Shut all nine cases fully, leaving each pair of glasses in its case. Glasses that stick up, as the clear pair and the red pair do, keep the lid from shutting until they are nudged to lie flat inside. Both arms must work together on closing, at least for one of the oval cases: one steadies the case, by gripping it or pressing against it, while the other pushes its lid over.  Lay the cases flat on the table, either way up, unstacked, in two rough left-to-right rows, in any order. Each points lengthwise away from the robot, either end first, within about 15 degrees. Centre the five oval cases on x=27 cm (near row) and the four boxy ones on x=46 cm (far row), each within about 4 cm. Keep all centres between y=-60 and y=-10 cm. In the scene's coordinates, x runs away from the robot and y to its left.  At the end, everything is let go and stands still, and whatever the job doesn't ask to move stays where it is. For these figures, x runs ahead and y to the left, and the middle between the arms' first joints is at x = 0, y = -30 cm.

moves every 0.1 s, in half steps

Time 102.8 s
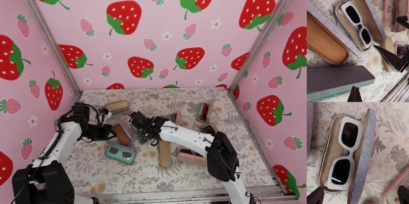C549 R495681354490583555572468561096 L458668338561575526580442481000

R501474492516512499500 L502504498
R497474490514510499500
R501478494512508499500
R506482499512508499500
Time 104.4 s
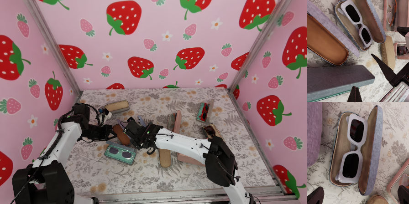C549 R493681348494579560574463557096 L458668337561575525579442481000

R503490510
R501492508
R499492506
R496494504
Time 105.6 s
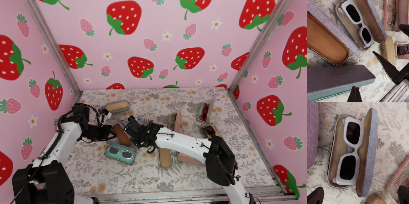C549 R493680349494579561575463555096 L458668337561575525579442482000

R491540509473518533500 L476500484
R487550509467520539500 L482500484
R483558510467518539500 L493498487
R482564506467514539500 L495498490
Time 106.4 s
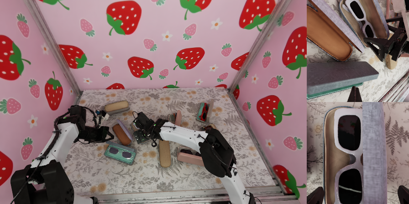C549 R493695356479587544589498546096 L455669335561575525579442482000

R476542500491498515500 L498494496
R480532500495498511500 L498494498
R488524497495498507494 L500494500
R494518497494498505494 L500494500
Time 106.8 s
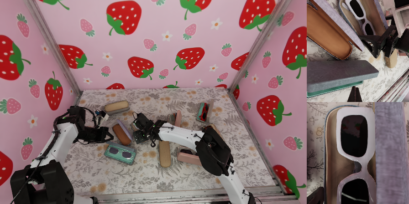C549 R490698356476587543589502546092 L454669335561575524579442482000

R506514501496498502485 L500496502
R517510509498498502488 L498496502
R529508513501500494491 L498496502
R537504515507498485500 L500496502
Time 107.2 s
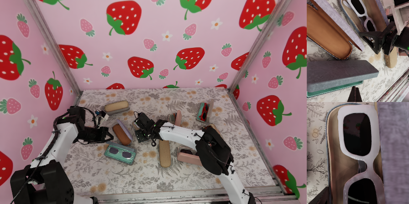C549 R491699358475587543589503546078 L454669335561575524579442482000

R543496514513498471500 L500496502
R549492514518498458500 L500496502
R547486512523500448500
R539484512525500443500
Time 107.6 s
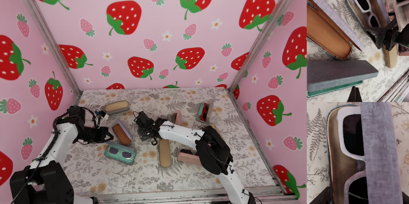C549 R497697362490585551588484544076 L454669335561575524579442481000

R524486504527498441500
R522488494527498439500
R521492492523500444500
R521494492521500446500
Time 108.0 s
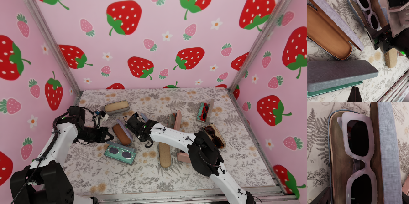C549 R496694362509578562581458541076 L454669335561575524579442481000

R521500492514500457504
R519504490511500465500
R517508490506500475494
R509510489503500484491
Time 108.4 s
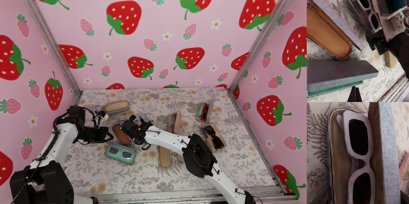C549 R496694362518573566575446539074 L454669335561575525579442481000

R507512489501500488483
R505512489501500490488
R505512491499502492486
R505510491501502492492
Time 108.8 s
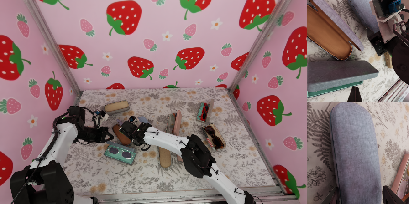C549 R496695361520572566573444539054 L454669335561575525579442481000

R503506494501502494500
R505502491
R503496492500500498500
R503492492498500500500
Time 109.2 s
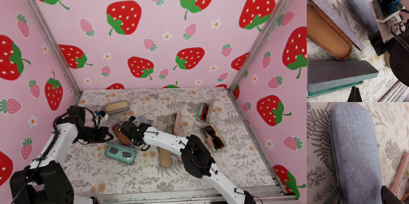C549 R496695361520572567573444538052 L454669335561575525579442481000

R501480492493500511510
R499470490488500521510
R497460492479500536518
R495444492476500548513
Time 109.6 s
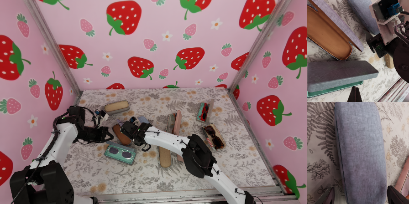C549 R497695359516577561576450542071 L454669335561575525579442481000

R493440511475500559513
R488446521476500562507
R482466524477498556500
R476484520480496546500
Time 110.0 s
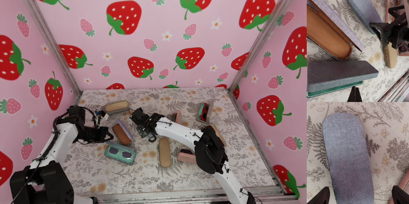C549 R499690365499585553587474543081 L454669335561575525579442481000

R475490512483494538500
R475488508487494533500
R476486502488494527500
R480486504490494525500
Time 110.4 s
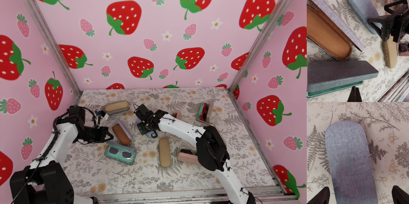C549 R497691367489588547588487545081 L454669335561575525579442481000

R482486506492494523500
R487486513492496525500
R489486511494496521500
R488486505495496516500
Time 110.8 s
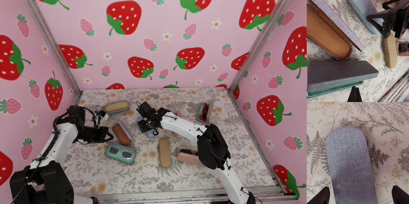C549 R497691369483588544589495545081 L454669335561575525579442481000

R488488497497496512500
R488486495499496510500
R488486495499496510500
R489486495499496510500
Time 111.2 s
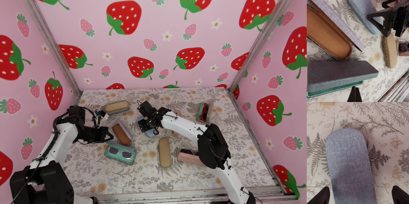C549 R496691369481588543589497545081 L454669335561575525579442481000

R492488497499496508500
R496486498
R496478500
R498480502
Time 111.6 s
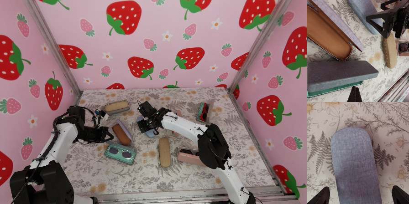C549 R495691368478588542589500546081 L454669335561575525579442481000

R500486502
R500494502
R502504500
R502506500
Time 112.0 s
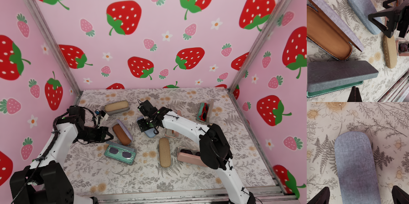C549 R495689369477587543589500546081 L454669335561575525579442481000

R502506500
R502506500
R502506500
R502506500
R502506500
R502506500
R502506500
R502506500
R502506500
R502504500
R502504498
R502504500
R500506500498498496500
R498506502496496496500
R492508505489488491500
R489516507483480488500
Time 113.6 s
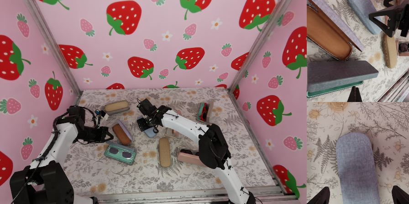C549 R493688370477588541587499549081 L454669335561575525579442481000

R490536503477476486500
R501558492472474482500
R508576481474478484500
R508582479479484488500
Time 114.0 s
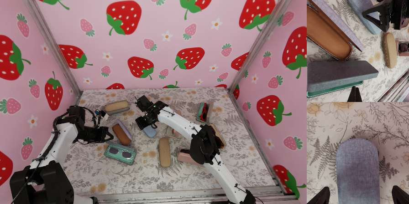C549 R492693372479592532582498558081 L454669335561575525579442481000

R506570477483490491500
R503558486490494497500
R503546488492496497500
R501536492494498499500
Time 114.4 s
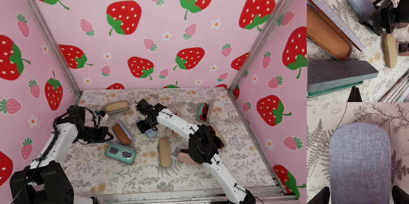C549 R493699370482594528580498560081 L454669335561575525579442481000

R496518496496498502460
R496518498496498502460
R496518498496498502479
R496518498496498502479
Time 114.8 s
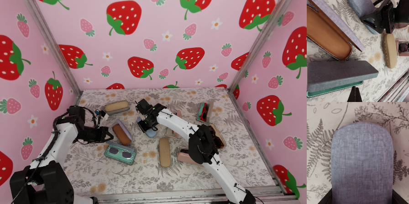C549 R493699370481594527580498560061 L454669335561575525579442481000

R496518498496500502479
R498518498
R498516498
R498516498
R498510498
R498502498
R499486494
R499472488498504500490
R501462468498512500490
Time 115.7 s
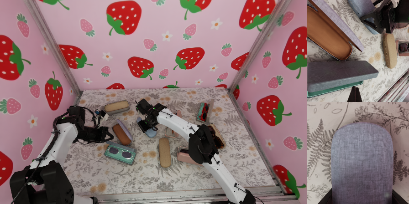C549 R493699370481594527580499560061 L454669335561575525579442481000

R503454449498520498490
R509458425496532498490
R507458401496536498490
R508458391498542500490
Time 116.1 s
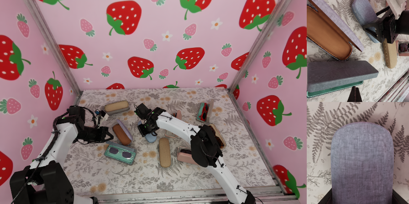C549 R495699360485595527587499550062 L454669335561575525579442481000

R506458395502544502490
R509458405504548504490
R512458411506550503490
R514460414508550503490
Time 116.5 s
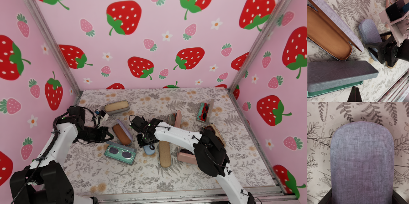C549 R495699344492596528595499533062 L454669335561575525579442481000

R514462416508548503490
R513462441508538503490
R512472453506534503490
R515480463506530501490
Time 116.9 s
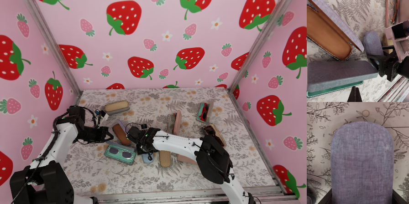C549 R496699335495595531599499516062 L454669335561575525579442481000

R515484466506524501490
R513494467504516500504
R511504469502510498500
R509510471500508496500
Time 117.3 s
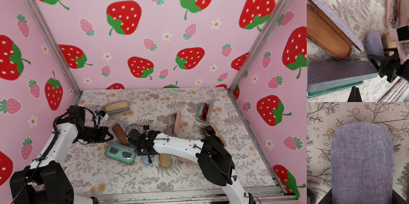C549 R496699334496594535600501509062 L454669335561575525579442481000

R509512471498506496500
R507514469495504494500
R509518469493502495500
R509516471493502495500
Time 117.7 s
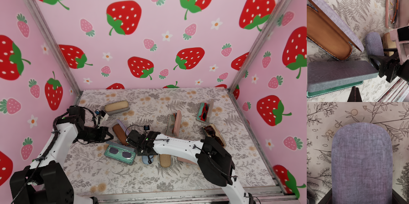C549 R497699334497593537600501507062 L454669335561575525579442481000

R511516469493502495500
R511516471493502495521
R514516473491502495521
R512502477493502495513
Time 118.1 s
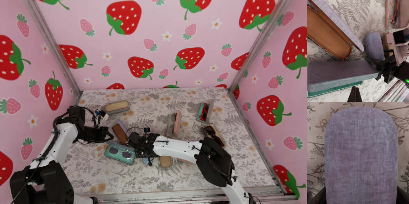C549 R497702332497594534600500507081 L454669335561575525579442481000

R507480491
R507480491
R507480491
R507480491
R507480491
R504480496
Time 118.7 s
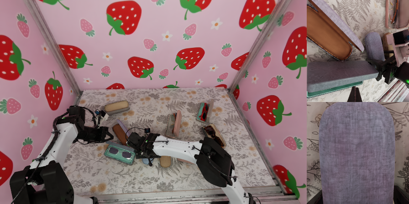C549 R498702330499595532600499506081 L454669335561575525579442481000

R500482500
R496482504
R495484507
R495486507506500503500
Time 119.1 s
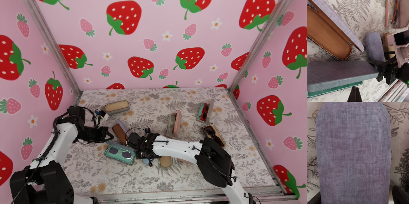C549 R499701330500595531600498507081 L454669335561575525579442481000

R495488507504500504500
R495488507
R495488509
R495488509
R495490509
R497492506
R498496504
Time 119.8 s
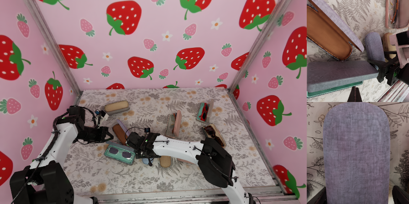C549 R498700330499594533600499506081 L454669335561575525579442481000

hold
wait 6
R502496500 L506500503
R502488500 L513500507
R502468500 L528500518
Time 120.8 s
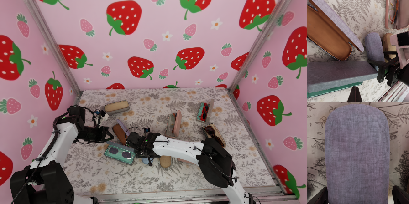C549 R498699330499594533600499506081 L455669335561575525579442482000

R502448500500498500500 L547500528
R514434495498492496500 L562500539
R527432487495484492500 L569502548
R552446475491470487500 L569504556500494502500
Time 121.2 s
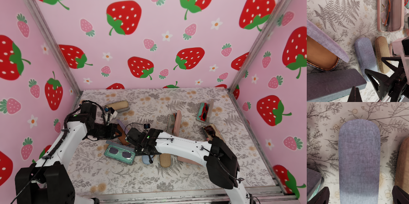C549 R498689330496594534599500511081 L466667339563574524578441478000

R567460466486460483500 L570510560498492502500
R582476456482452480493 L568512560498492504500
R588490454480446476493 L568512562498492504500
R586496450478442476490 L568510562500492504500
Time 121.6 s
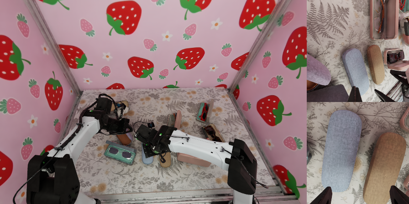C549 R509681326496595531595494531074 L479667346563575523578441479000

R584496448478440476494 L570510562500492504500
R581496446476440478491 L570514562500492504500
R583494446476440478494 L572514562500492504500
R585500446476440480490 L570520560500492504500
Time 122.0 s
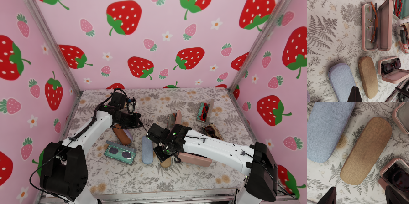C549 R521676321497597524582489555062 L491667353562575523578441479000

R587506444476438480493 L570524560500492504500
R587514442474438482490 L572528560500492504500
R585518442474438484494 L572532560502492504500
R585520442473436486491 L574534560502494504500
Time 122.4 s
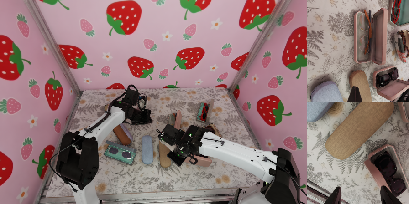C549 R534675315498599517563488576050 L503669361562575523579441480000

R583520440473436488493 L572534558502494504500
R581518440473436488492 L574534560502494504500
R579518439473438490495 L574534558502494504500
R569518445473444490500 L573536556502494504500
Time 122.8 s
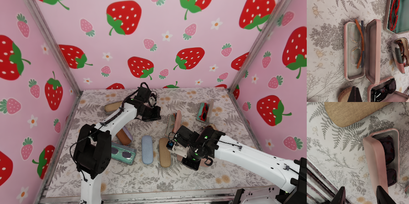C549 R546675310499599511540491591041 L516672368562575523579442480000

R556518451475454492500 L567536550502494504500
R536518459477466494500 L548534540500494504500
R523518464480476496500 L539532535500494504500
R515518468482484496500 L531532531500494504500
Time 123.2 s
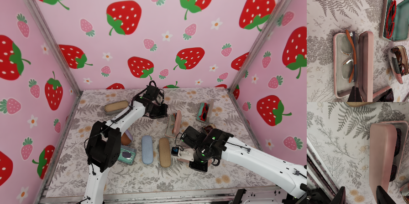C549 R551675308499600507525493597041 L524673374562574525578441480000

R513518471484490495500 L529534528498496504500
R511516471484494495500 L528536520499496506500
R511516471484496497500 L524538516497498506500
R510516473484496497500 L519536512497498506500
